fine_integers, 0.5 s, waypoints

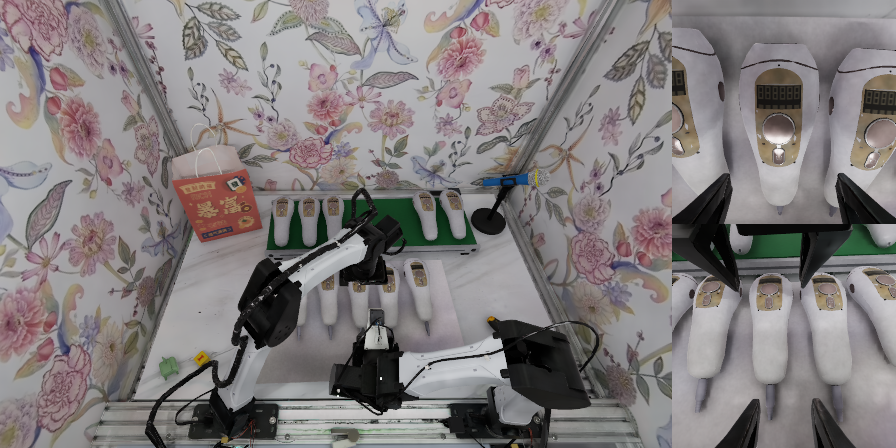R 176 -20 86, 86 0 -51, -1 -100 -1, 38. L 315 -3 98, 15 -1 -99, 4 -100 1, 74. Camera -136 62 875, 64 1 -76, 0 -100 -1
17573,-2049,8616,-27257,198,-15428,3760,31504,-288,9766,31239,640,2296,7407

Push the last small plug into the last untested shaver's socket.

19345,-9159,10105,-28808,-157,-12646,5182,29856,4435,14031,31183,510,3069,7410
